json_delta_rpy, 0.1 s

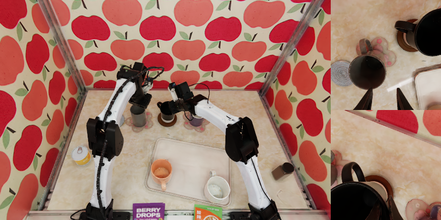R 531 18 101, 58 31 -75, 46 -89 -1, 12. L 469 173 172, 24 -12 -96, -43 -90 0, 34. Camera -129 82 879, 63 -2 -78, -1 -100 2

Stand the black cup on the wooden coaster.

{"right": {"position": {"x": 0.4, "y": 0.4, "z": 0.9}, "grip": 0.00}, "left": {"grip": 0.38}}
